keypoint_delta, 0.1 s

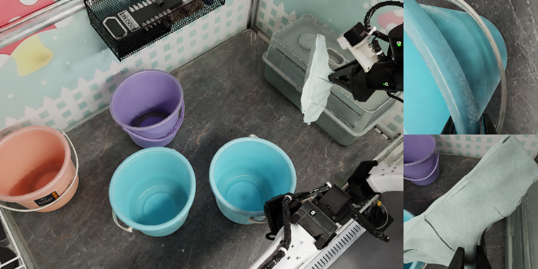R 310 583 511, -57 62 54, 69 0 72, 9. L 170 792 263, -21 83 51, 31 55 -77, 17. Camera 962, 0 86 52, 100 0 0

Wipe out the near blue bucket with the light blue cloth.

R500500500506500506494500494 L500500500496493509504507491
